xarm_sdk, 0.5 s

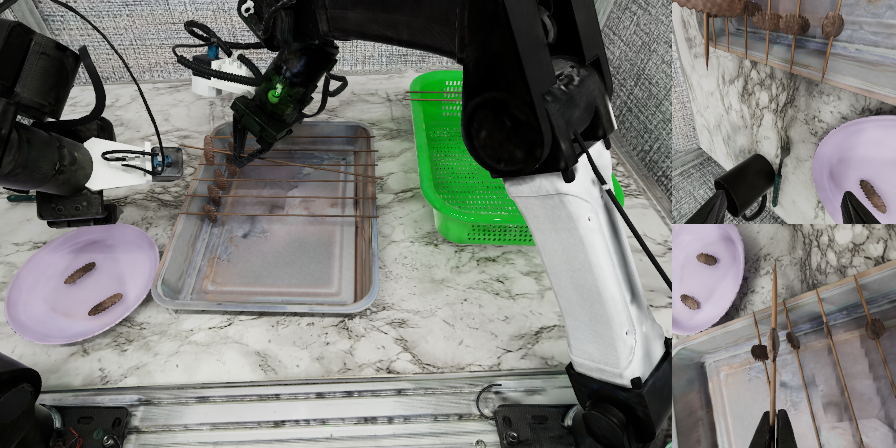R 330 102 129, -13 59 -79, 89 -28 -36, 2. L 260 250 151, 63 4 -78, -77 -7 -63, 67. Camera -124 -39 500, 66 2 -75, 0 -100 -2
right.set_servo_cartesian([330.2, 101.8, 128.9, -155.9, -29.5, 60.4])
right.set_gripper_position(15)
left.set_servo_cartesian([260.4, 250.0, 151.3, -140.9, -0.8, -85.7])
left.set_gripper_position(626)

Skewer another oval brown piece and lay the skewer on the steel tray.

right.set_servo_cartesian([319.2, 103.5, 124.8, -159.9, -30.5, 64.5])
right.set_gripper_position(0)
left.set_servo_cartesian([218.1, 293.7, 137.1, -161.5, 0.9, -66.9])
left.set_gripper_position(633)
